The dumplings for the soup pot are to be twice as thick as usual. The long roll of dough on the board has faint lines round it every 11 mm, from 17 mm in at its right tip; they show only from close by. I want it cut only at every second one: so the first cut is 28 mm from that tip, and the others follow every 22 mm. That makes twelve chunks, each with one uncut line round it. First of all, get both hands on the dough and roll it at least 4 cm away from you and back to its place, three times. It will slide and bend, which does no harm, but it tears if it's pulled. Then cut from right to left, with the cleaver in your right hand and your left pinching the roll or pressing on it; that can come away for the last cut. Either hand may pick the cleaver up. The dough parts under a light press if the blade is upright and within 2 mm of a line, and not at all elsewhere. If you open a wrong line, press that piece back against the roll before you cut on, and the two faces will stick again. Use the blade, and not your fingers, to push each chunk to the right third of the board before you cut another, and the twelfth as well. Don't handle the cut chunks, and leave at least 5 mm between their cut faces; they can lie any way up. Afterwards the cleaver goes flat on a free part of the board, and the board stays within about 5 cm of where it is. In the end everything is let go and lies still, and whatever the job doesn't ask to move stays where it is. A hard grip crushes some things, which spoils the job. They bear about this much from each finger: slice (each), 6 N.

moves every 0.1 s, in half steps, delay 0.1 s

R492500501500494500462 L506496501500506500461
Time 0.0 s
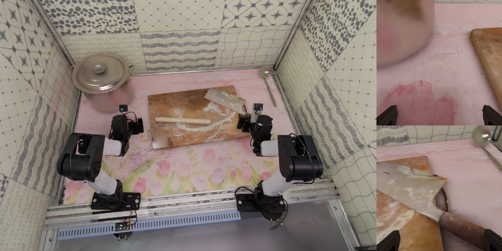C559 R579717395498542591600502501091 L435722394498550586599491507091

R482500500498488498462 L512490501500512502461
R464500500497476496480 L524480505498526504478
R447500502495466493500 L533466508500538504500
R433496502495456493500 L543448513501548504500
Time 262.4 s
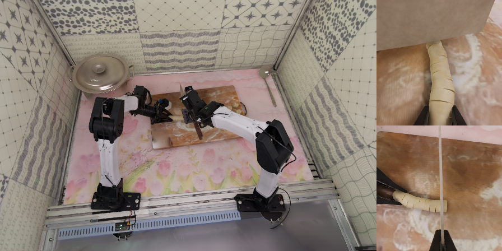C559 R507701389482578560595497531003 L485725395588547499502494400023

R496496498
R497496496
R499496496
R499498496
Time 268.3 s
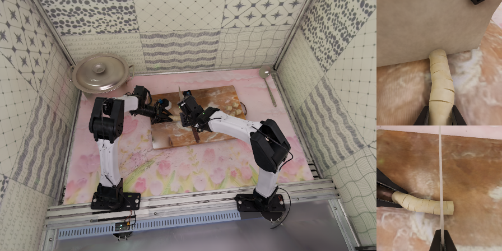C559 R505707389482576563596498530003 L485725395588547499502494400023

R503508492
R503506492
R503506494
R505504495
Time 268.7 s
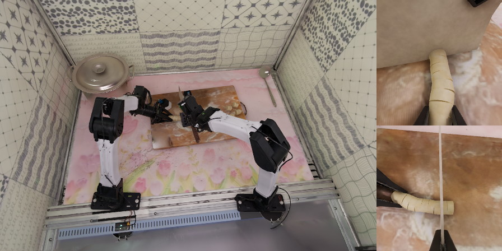C559 R505708389482576562595499530003 L485725395588547499502494400023

R505504495
R505504495
R504502497
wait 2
R506498501500492498498
R512498501500484498498
R519496506500470500498
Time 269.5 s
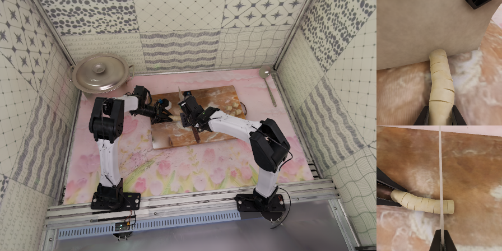C559 R505708389481577561595498532003 L485725395588547499502494400023

R525492507500458500498
R535492514502450498498
R540492519504446497498
R556492535507446495498
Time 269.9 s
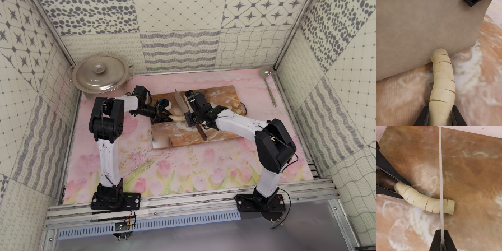C559 R508708389464577552586505552003 L485725395588547499502494400023

R573490549509448493498
R585490563513460490498
R594490574516474488498
R591492582516484486498
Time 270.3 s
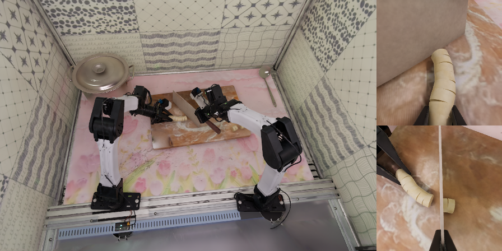C559 R518709394451578540572510569003 L485725395588547499502494400023

R584490585516492488498
R588490589518502488498
R599490599522512485498
R612490608523530481498
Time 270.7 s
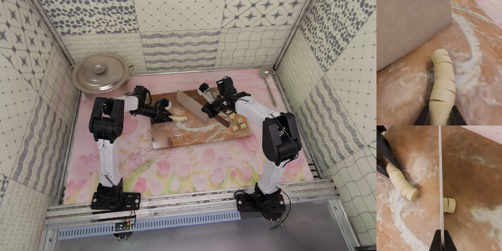C559 R524709399444577532565516575003 L485725395588547499502494400023

R621488616525544477498
R608488606525544475498
R605488599527542473498
R605488599528554471498
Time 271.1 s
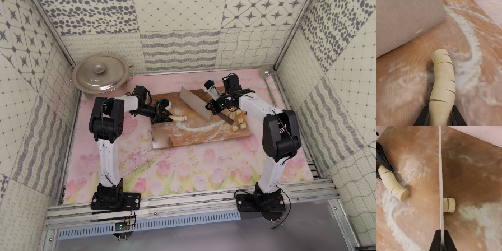C559 R528709402444576532567519571003 L485725395588547499502494400023

R611488600528568469498
R611488600526580467498
R609488598528574465498
R611488596533564462498
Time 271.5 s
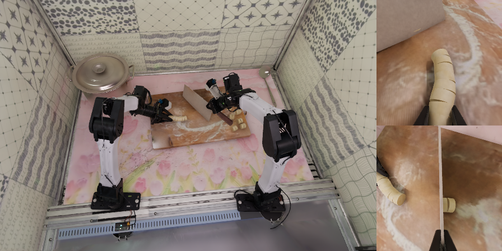C559 R529709403446577535575524562003 L485725395588547499502494400023

R615488597533572460498
R615488595533566460498
R614488592533562458498
R616490591533570458498
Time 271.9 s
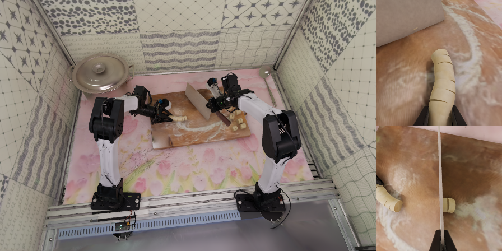C559 R529709405451578539580524555003 L485725395588547499502494400023

R616490587531580457498
R625490584529580459498
R633490581527574459498
R500500500500500500498
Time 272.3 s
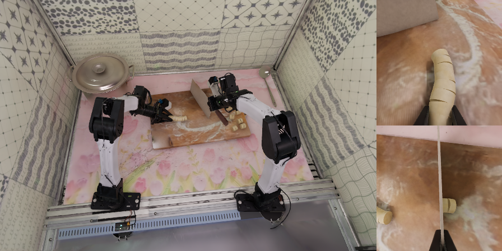C559 R531708408460579547588518544003 L485725395588547499502494400023

R500500500500500500498
hold
hold
hold
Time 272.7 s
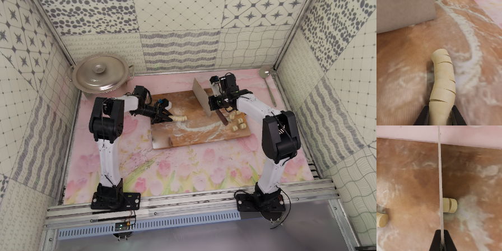C559 R531708408461579548589518543003 L485725395588547499502494400023

R498494502504500499498
R496490500504502497498
R492484497507504491498
R492476497512508487498
R487466494516510484498
R485458494518512482498
R487452492518514482498
R487444494520514484498
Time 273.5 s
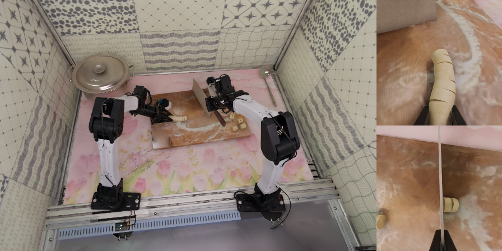C559 R529708407471580552591507541003 L485725395588547499502494400023

R490442497519512490498
R494440501519512492498
R499440508518510498498
R501440512518510502498
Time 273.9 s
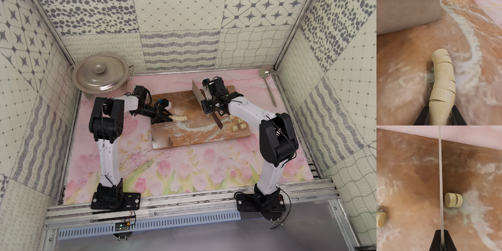C559 R527708404477581553592500540003 L485725395588547499502494400023

R502440514518508504498
R502440514518508504498
R502440514518508504498
R502440514518506504498
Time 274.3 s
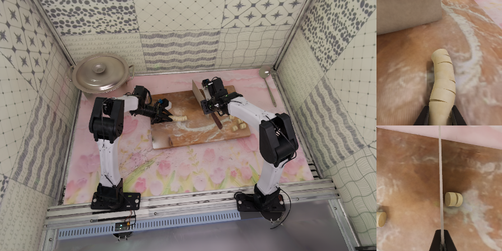C559 R527708403478582553592500539003 L485725395588547499502494400023

R500442518518506504498
R495446524519504506498
R491450527519504506498
R489460525517502508498
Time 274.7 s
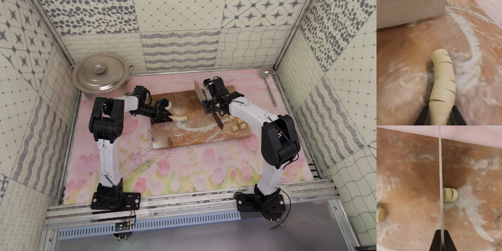C559 R529705403481581555593498537003 L485725395588547499502494400023

R487468523513500508498
R490474519511500505498
R492482513507500505498
R495490509
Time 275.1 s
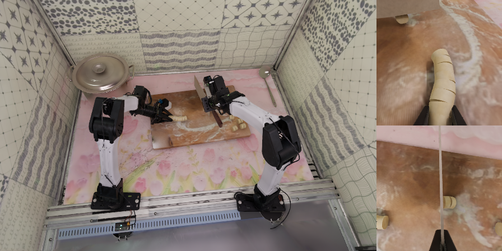C559 R527702405479578559593498536003 L485725395588547499502494400023

R498496504
hold
hold
hold
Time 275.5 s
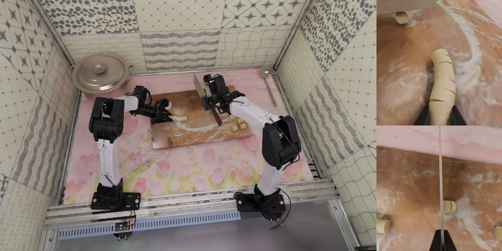C559 R527701406478577560593498536003 L485725395588547499502494400023

hold
R498502498
R496504498
R493508495498498500498
R491512495
R491522495
R493530495
R498540498
R503552494494500497498
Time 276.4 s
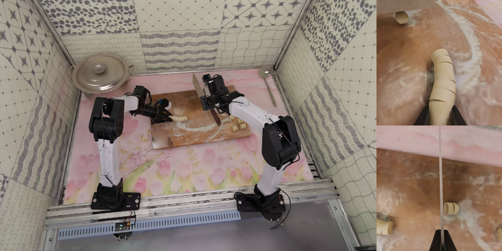C559 R525700406477575562593499536003 L485725395588547499502494400023

R511556493492500497498
R517554496491500495498
R526550499491494495498
R528546501491488495498
